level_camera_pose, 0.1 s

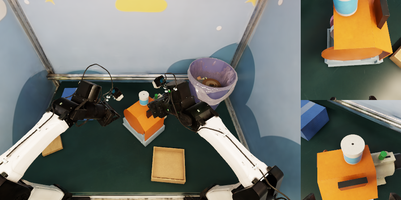R 39 567 469, -46 58 67, 83 1 56, 76. L -142 618 440, 50 74 44, 66 0 -75, 33. Camera 882, 1 76 64, 100 -2 0
R510642367454558567583501556076 L464655360550574544566500425033

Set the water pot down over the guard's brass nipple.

done
